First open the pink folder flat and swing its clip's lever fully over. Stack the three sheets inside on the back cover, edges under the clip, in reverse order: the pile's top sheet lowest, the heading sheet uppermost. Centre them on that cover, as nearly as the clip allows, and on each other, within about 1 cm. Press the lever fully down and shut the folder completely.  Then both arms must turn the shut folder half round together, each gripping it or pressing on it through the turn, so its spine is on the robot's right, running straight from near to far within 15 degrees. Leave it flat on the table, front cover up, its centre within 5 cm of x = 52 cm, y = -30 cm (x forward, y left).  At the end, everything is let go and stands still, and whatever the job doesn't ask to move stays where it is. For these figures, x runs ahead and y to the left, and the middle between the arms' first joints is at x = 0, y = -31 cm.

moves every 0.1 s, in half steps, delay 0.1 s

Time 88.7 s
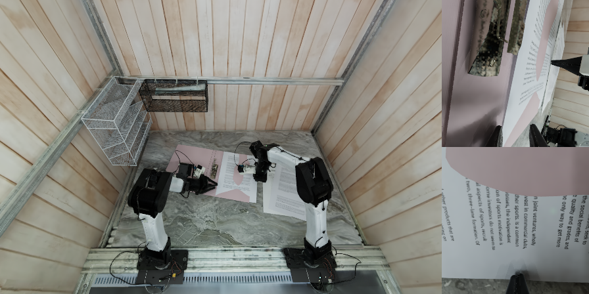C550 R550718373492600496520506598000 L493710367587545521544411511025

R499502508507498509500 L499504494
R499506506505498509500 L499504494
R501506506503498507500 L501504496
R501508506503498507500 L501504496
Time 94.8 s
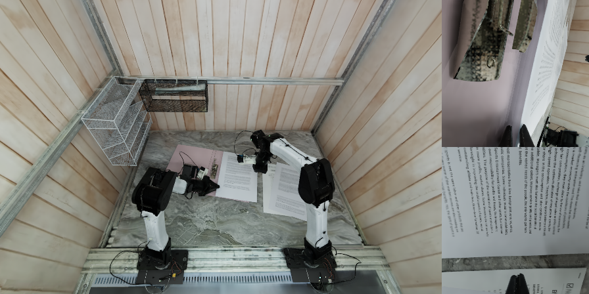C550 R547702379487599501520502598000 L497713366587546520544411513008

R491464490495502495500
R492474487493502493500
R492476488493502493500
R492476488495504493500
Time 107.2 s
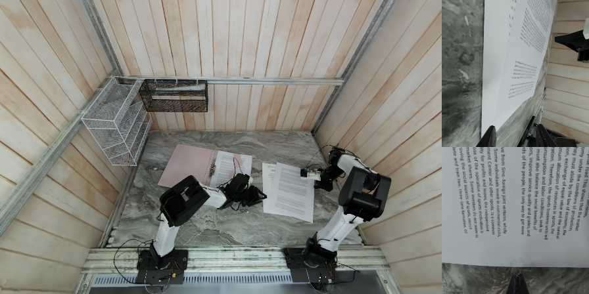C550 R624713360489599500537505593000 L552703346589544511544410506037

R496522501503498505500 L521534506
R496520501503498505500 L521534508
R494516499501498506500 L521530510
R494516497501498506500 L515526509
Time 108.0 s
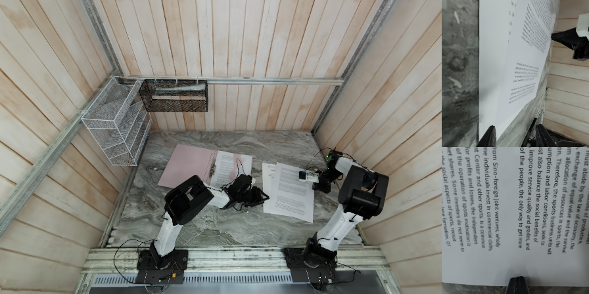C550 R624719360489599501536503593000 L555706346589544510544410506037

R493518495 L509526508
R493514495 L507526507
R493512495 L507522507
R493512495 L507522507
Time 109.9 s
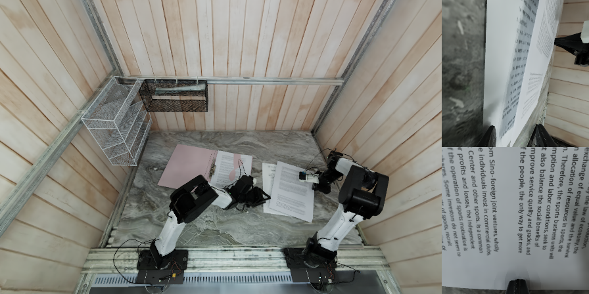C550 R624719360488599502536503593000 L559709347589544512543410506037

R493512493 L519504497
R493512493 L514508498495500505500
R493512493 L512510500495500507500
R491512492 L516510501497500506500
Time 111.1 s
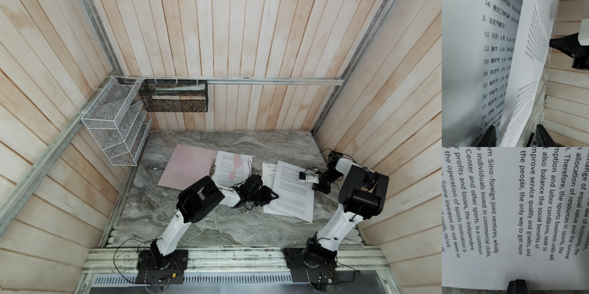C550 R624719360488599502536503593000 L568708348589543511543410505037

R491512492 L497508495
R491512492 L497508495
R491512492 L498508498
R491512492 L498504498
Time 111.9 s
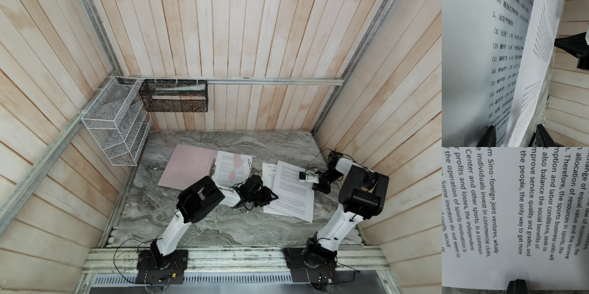C550 R624719360488599502536503593000 L567709348588546511545411507037

R491512492
R493512493
R491512492 L496490499506502487500
R493512493 L490484496512502476500
R491512492 L490482496516504464487
R491512492 L492480497517504460487
R491512492 L500472500516506456482
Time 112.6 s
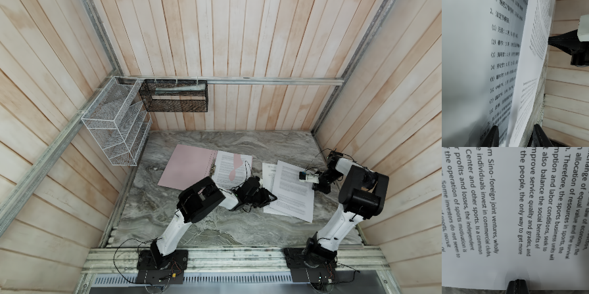C550 R624719360488599502536503593000 L566709347592538512538408503028

R491512492 L500466500514504456489
R491512492 L500466502510504465487
R493512493 L496474501508502477493
R491512492 L492484501504502487500
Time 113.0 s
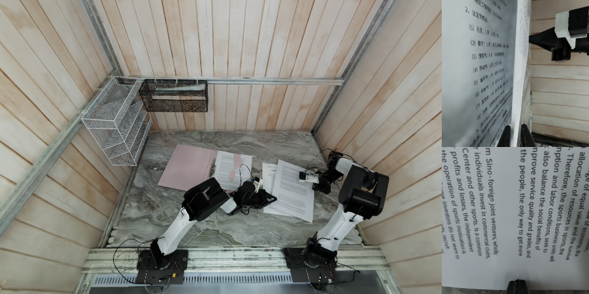C550 R624719360487599502536503593000 L567707346597522513522403498007

R491514492 L492486501504502490500
R491514492 L492490501503502492500
R491512492 L490492498503502494500
R493514493 L492494501503502494495
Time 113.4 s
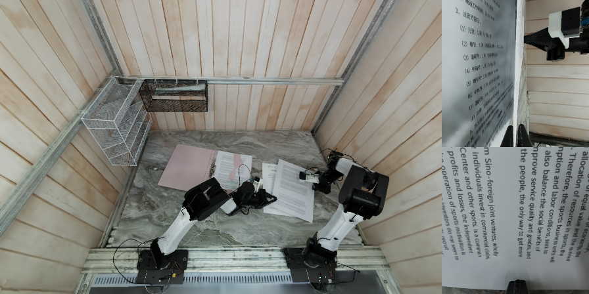C550 R624719360487599502536503593000 L567706346597519513520402497005

R493514493 L494494501503502496495
R491514492 L498494500
R491514492
R491514492 L498502500
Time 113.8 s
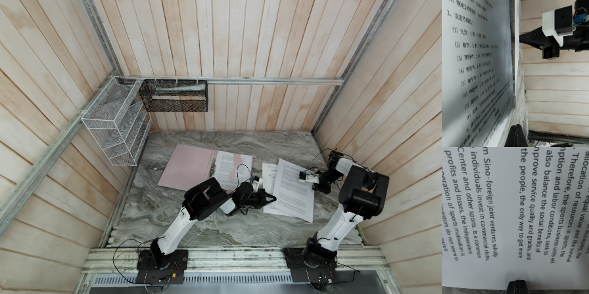C550 R624719360487599502536503593000 L566705346598516512517402495000

R493508493 L498504502
R493504493 L498502500
R493492493
R493480495
R495434495 L498476500495500493500
R495388495496500499500 L500450500492500487500
R496346497 L502418500492500485500
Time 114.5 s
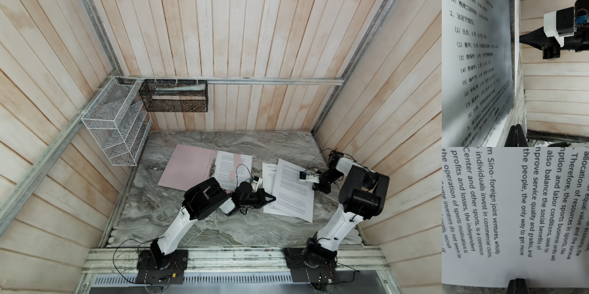C550 R624717360486599501536504593000 L566705346598516512516401497000

R495324493 L504388499497500483500
R491338480 L489380504501498484500
R487362469492500501500 L474390510504496488500
R484382463489500502500 L459418513503496494500
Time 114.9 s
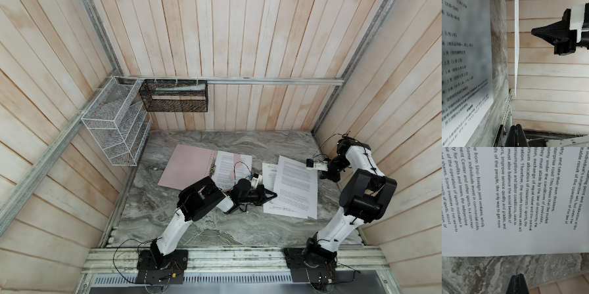C550 R626695364488599505536500593000 L564694347599509512509400501000

R484410465490500500500 L468448511
R470432471492498501500 L456464511502498500500
R457450477492496499500 L441468510504498501500
R454456484494494499500 L435470511
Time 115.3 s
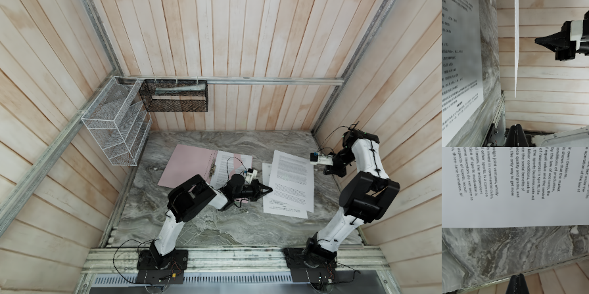C550 R624684363487599502535503594000 L556688350599508514508400502000

R451460492499494496500 L432464517506496499500
R448466493501496496500 L431464515509498497500
R450472494501496494500 L438470510511500498500
R448476493501496494500 L433472513511500498500
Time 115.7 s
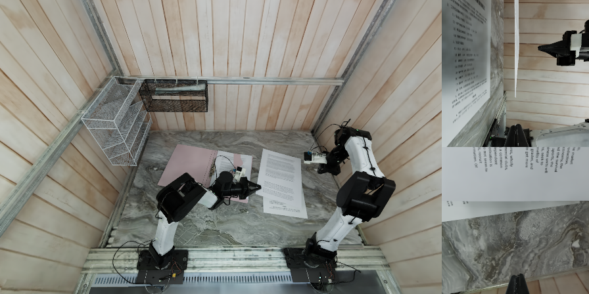C550 R616683364486599499530505595000 L543688353598511517510401506000

R449480491501498494500 L433474515513500496500
R455482492501498494500 L437472512515502496500
R454484496503498492500 L435472511517502495500
R453486500505498493500 L433474511517502495500
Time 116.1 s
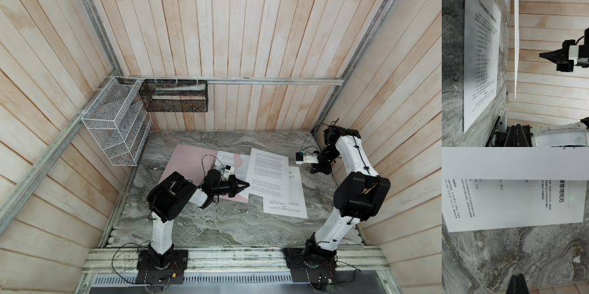C550 R608684364486599496526507596000 L531689357597512520510401508000

R455486501507498493500 L440476508517502495500
R455486503507498493500 L437478512517502497500
R455486505507498493500 L435480511517502497500
R459486503507498495500 L439482510517502497500
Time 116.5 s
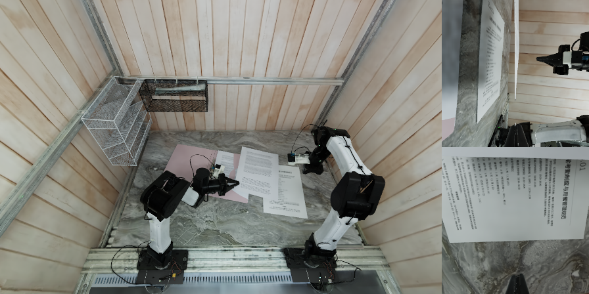C550 R600686365487599496523507597000 L519690360597511523509401508000

R455488503507496495500 L437488512517502497500
R457490503505498495500 L442490508516504499500
R459490503505498495500 L444492509516504499500
R473488502505500495500 L465492502514506500500
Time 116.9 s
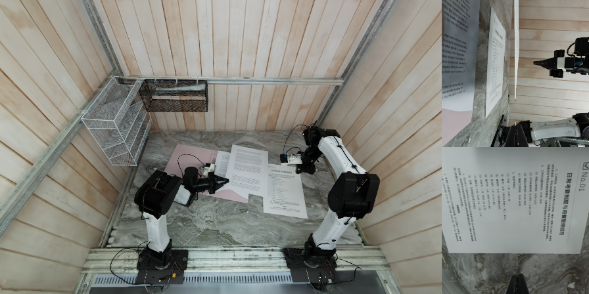C550 R593687366488599496519506598000 L506691364596510526508401507000

R480490501505500495500 L474494500514506500500
R482494499503500494500 L478498498512506502500
R480494501 L475502502510504502500
R482492499 L477504504510502502500
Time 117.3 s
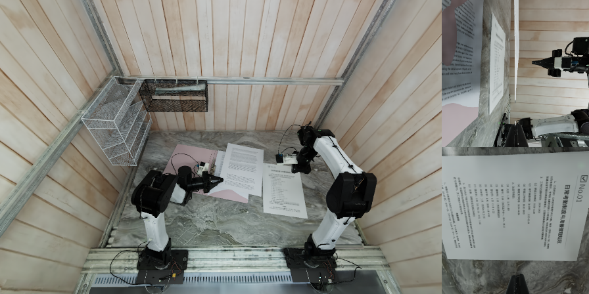C550 R589688367489599497517505598000 L500691365596508526507400504000

R486494500 L484506501508504503500
R490494500 L488508500506504503500
R490496498501500496500 L488510500504504503500
R488496498 L488514500
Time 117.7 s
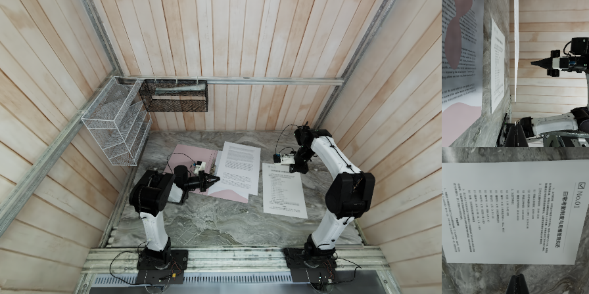C550 R586688368489599498517504598000 L496691366596507526507400502000

R488498498 L488516500
R490498498 L494514501
R494496497 L498512500
R498496498 L502510498
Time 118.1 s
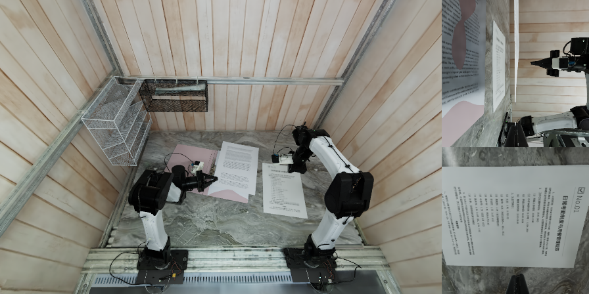C550 R585688368489599498516504599000 L494691366596507526507400501000

R499494496 L504510499
R499494496 L504510501
R499494496 L504510501
R499494496 L504510501
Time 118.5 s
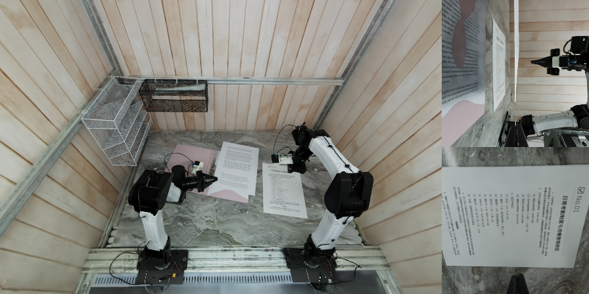C550 R585688368490599498517504599000 L494691366597507525507400501000

R501494496 L504506501
R501494496 L504502503
R501494496 L504498503
R500494498 L501496504
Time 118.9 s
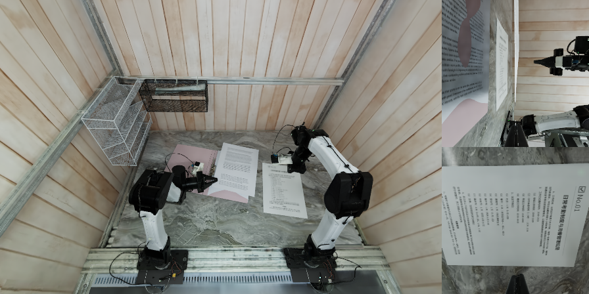C550 R585688368491600497517504598000 L494693366596508525508400502000

R500494498
R500494500
R500494502
R500494502
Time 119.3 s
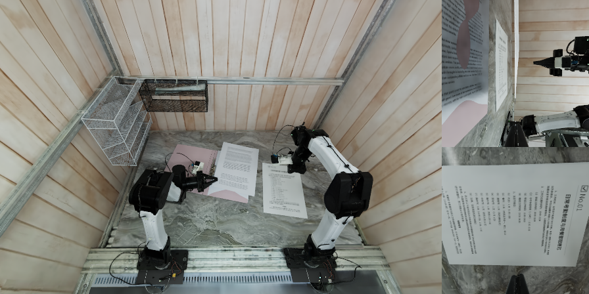C550 R585688367491600496517505598000 L494693366596508525508400501000

R500494502
R498494500504498501500 L500524502502500502500
R498494498 L497548504501502504500
R498496498 L497562504503502507500
R498496498 L498556500507502509500
L500534500512502512514
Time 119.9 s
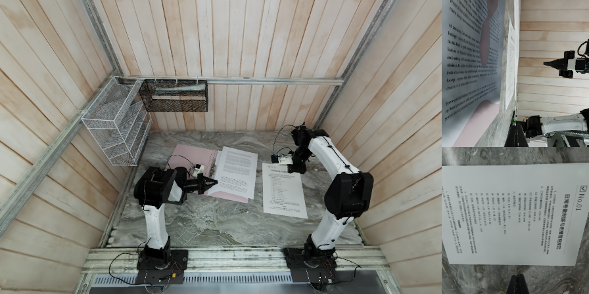C550 R585687367491600497517504598000 L494701366596512524511401505000

L500524502513502516507
L500524502508500524507
L498524502501498531500
L498518502494496534508
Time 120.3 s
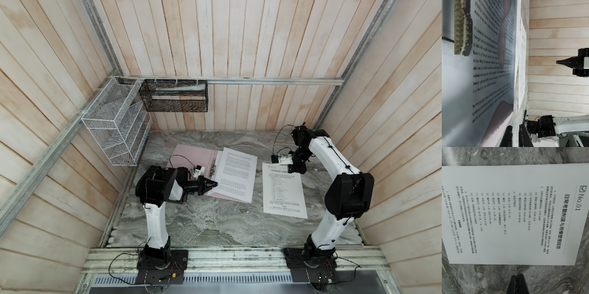C550 R585687367491600497517504598000 L494706366596518523519402501008

L498516500488496536505
L495524495480496537508
L491530490473494538506
L492526488479496529500
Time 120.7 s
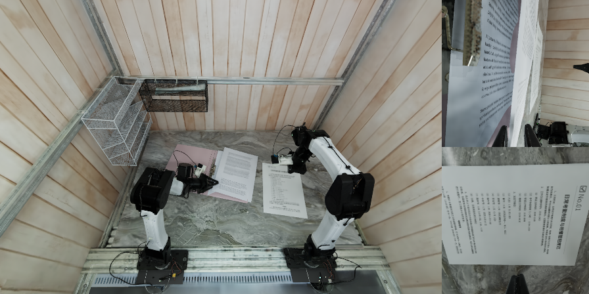C550 R585687367491600498517504598000 L495707368591533523533406505018

L492516485485496520500
L480508485491498519500
L472498487494498521500
L451486488499500518500
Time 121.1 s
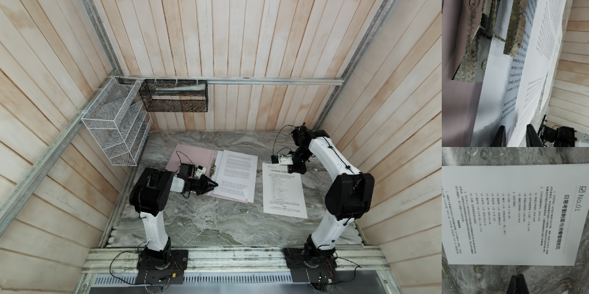C550 R585687367491600498517503599000 L494711367587545520543411513019

L436482485500500512500
L455462476499498506518
L492442464498498502518
L523424457500500500510
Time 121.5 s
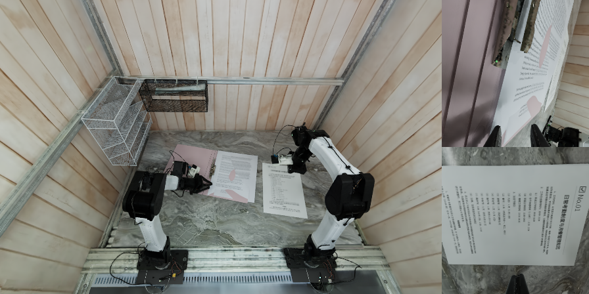C550 R585687367491600498516503599000 L487708366584550522548413514032

L543430450
L549448447492494501500
L551464450488492500500
L555470452488488500500
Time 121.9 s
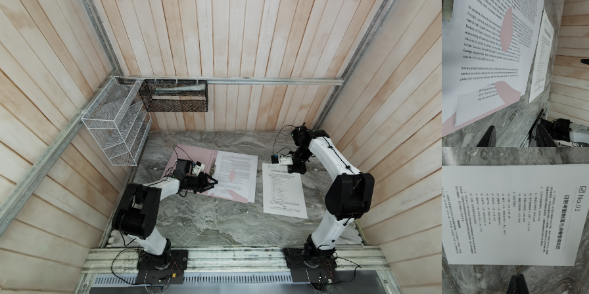C550 R585687367491600498516503599000 L495695360585548521547412509037

L559470463492486499500
L562470468496486499500
L565476472498484498500
L567480477500484498500
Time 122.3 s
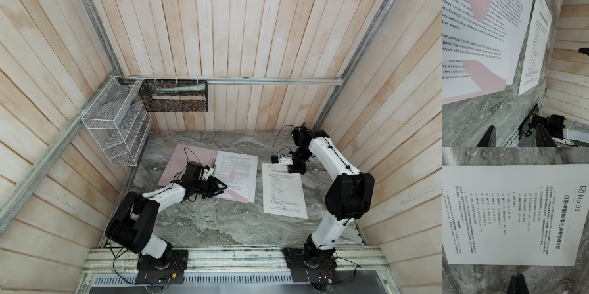C550 R585687367491600498516503599000 L506691352585549519547413512037

L564482478501482496500
L566484481503482496500
L568486483503482494500
L567490485503482494500
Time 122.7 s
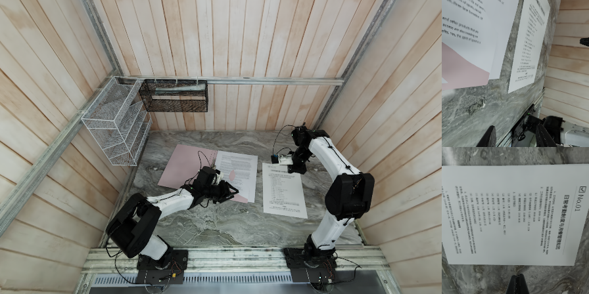C550 R585687367491600498516503599000 L519690345585549519547413513037

L569502489503480494500
L572512494501480494500
L573510498503482492500
L570510508506482491500
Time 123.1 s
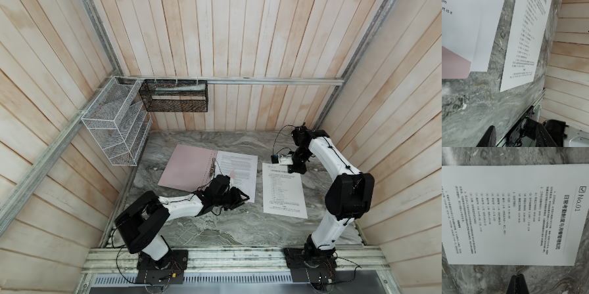C550 R585687367491600498516503599000 L530694339584550520548414515037

L564504515508482487500
L556500519509482485500
L548496518508484487500
L539488519508486487500
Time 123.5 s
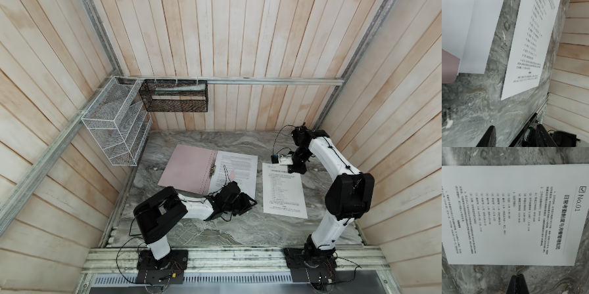C550 R585687367491600498516503599000 L539701337583551523548414517037

L529486519508490487500
L517490519506490487500
L511496516506492489500
L508498513504492490500
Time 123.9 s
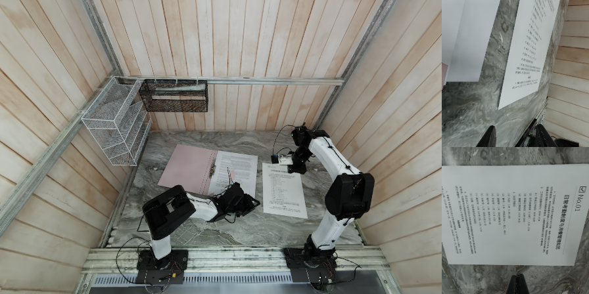C550 R585687367491600498516503599000 L542702337583549526546413516037

L504500511503494492500
L503502509503494492500
L501504508503494492500
L499502506503494494500
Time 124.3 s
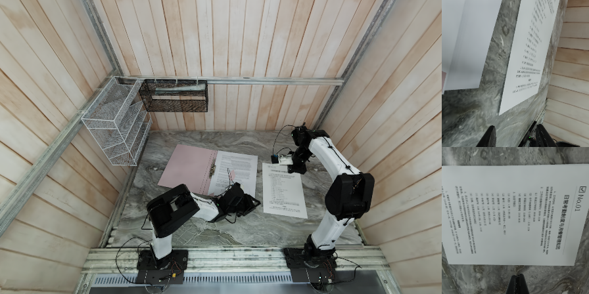C550 R585687367491600498516503599000 L543704338584548527545412516037

L497498506503494494500
L497496506501494496500
L497496504501494496500
L495498503501494496500
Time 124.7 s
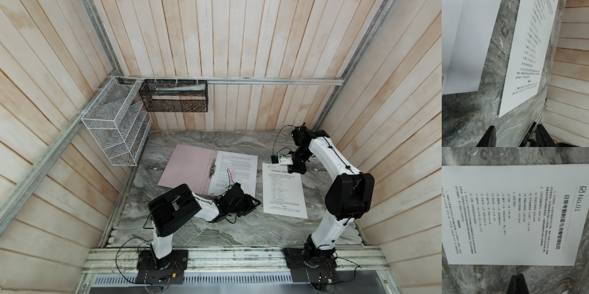C550 R585687367491600498516503599000 L543704338584547527544412515037

L495498503501494496500
L495498503
hold
L500496502
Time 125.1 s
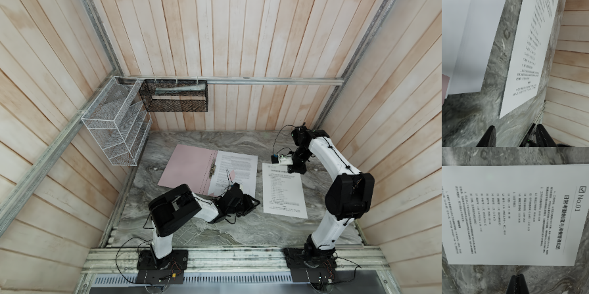C550 R585687367491600498516503599000 L543704339584546529543411516037

hold
hold
hold
hold
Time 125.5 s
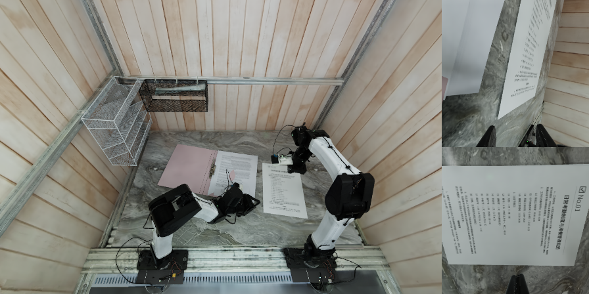C550 R585687367491600498516503599000 L543704339584545530542411516037

R524516500
R551532500500498502500
R559538502
R573542510
R570544516506496503500
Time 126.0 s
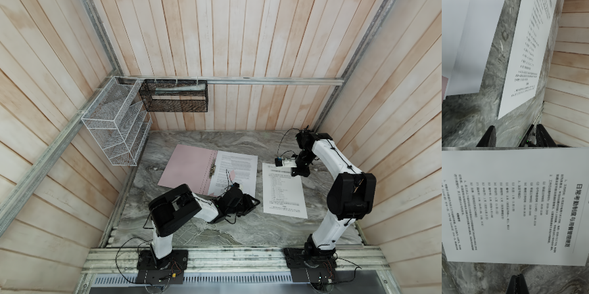C550 R591692365490599495517507598000 L543704339584545530542411516037

R562542515506496503500
R562552515506496503500
R562564515506496503500
R557564514504496503500
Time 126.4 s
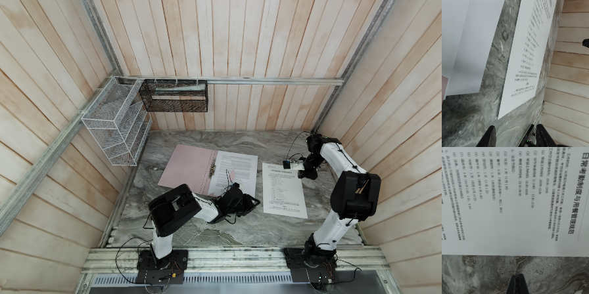C550 R600698365489599497517505598000 L543704339584545530542411516037

R552576515 L506504499
R542580517502494502500 L510508502
R534582514 L512510502
R526562514 L511510506
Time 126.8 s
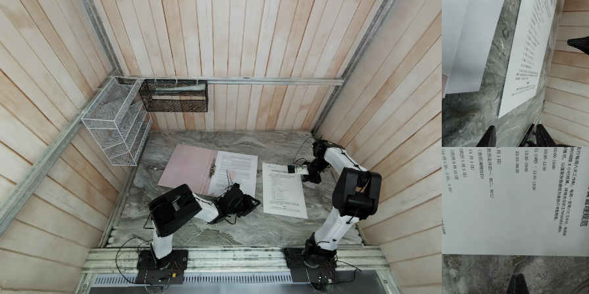C550 R607707365487599498516504599000 L543705338584546529543411516037

R518552513 L519506509
R512546512 L524502512
R511542506 L524498512
R510542504 L526498514
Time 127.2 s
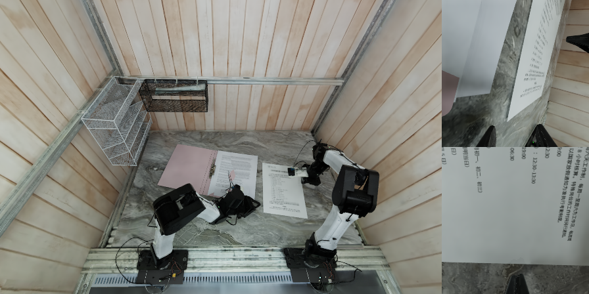C550 R609712366487599499514503599000 L544708338583547528544412517037

R510538504 L528498515503498494500
R510534504 L526498514503498496500
R510536502 L520496514
R510536500 L516494513503498496500
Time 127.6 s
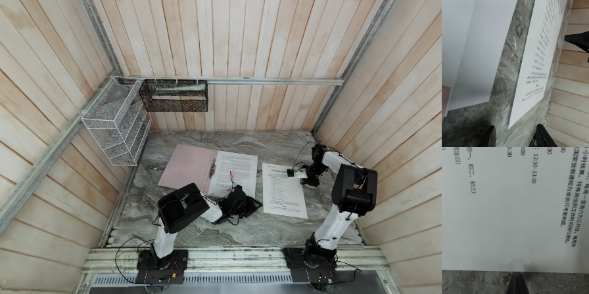C550 R609715367488599500514502599000 L546709338584547528544412517037

R508536499 L512494512
R508536499 L512496512
R510538500 L512498512
R508536499 L512496512503498496500
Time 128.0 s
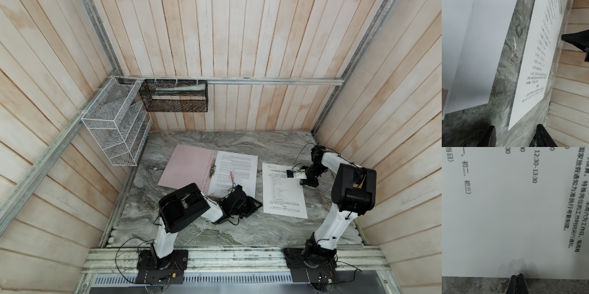C550 R609717367488599500514502599000 L546710338584547528544412517037

R509532497 L512496512503498496500
R508526499 L510494512
R509522497 L511494510
R509522497 L511494510
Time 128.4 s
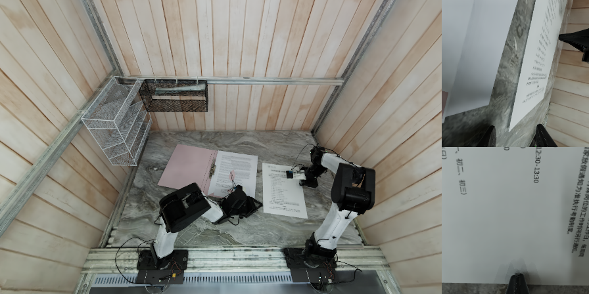C550 R609719367488599500514502599000 L546710339584547528544412516037

R509522497 L511494510
R507518497 L509494510
R507516497 L507494507
R507516497 L503496505
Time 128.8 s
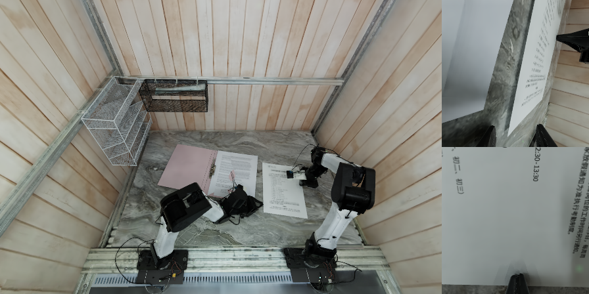C550 R609719367486599500514502599000 L547710339584546528543411516037

R507516497
R507516497
R507516497
R507516497
R507516497
R507516497
R507516497
R507516497
R507498497
R509478497
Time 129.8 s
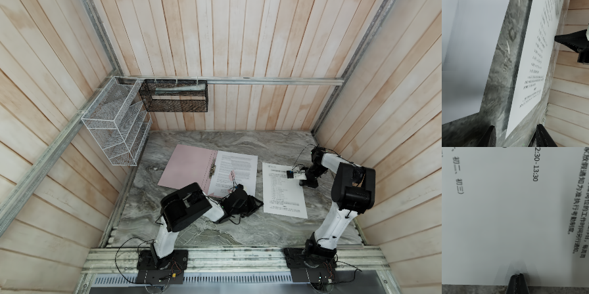C550 R609719367486599500514502599000 L548709340584546529543411516037

R511478496
R513480496
R511484498
R508484499
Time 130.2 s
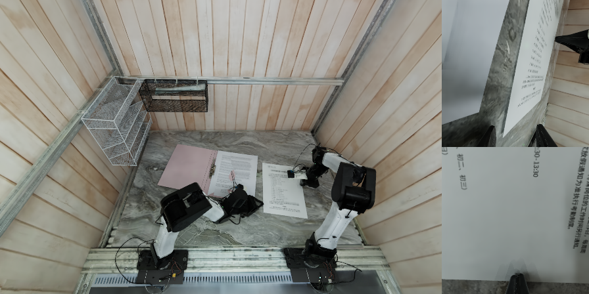C550 R610719367485599498515504599000 L548709340584546529543411516037

R506490501
R506496501
R506504501
R508508501
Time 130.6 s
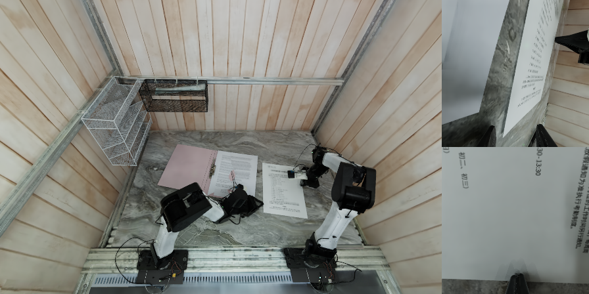C550 R610719366485599498515504599000 L548709340584546529543411516037

R506506501
R506510501
R506516501
R506516501
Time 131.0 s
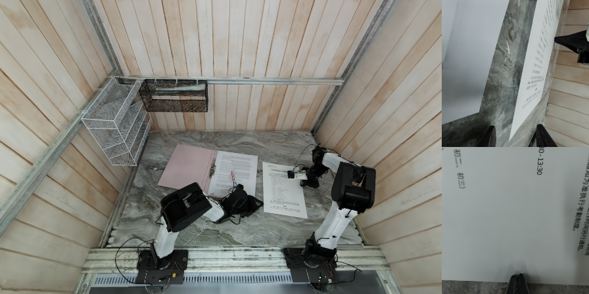C550 R610719366485599498515505599000 L548709340584546529543411516037

R506516499
R506516499
R506516499
R506516499
R506516499
R506516499
R506516499
R506516499
R506516499
R506516499
R506516499
R506516499
R506516499
R506516499 L510500504
R506516499 L521502506
R506516499 L529502509
R506516499 L531504507
R506516499 L528506503
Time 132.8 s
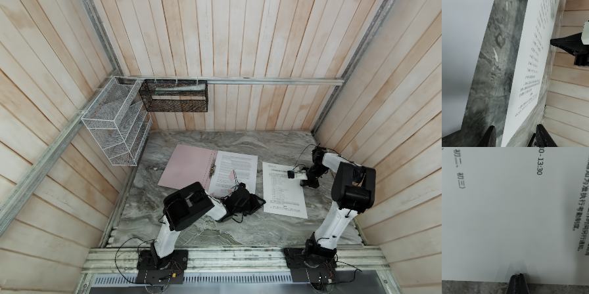C550 R610719366485599498515505599000 L551708342585544529541410515037

R506516499 L522510500
R506516499 L516512499
R506516499 L509514495
R506516499 L509512497
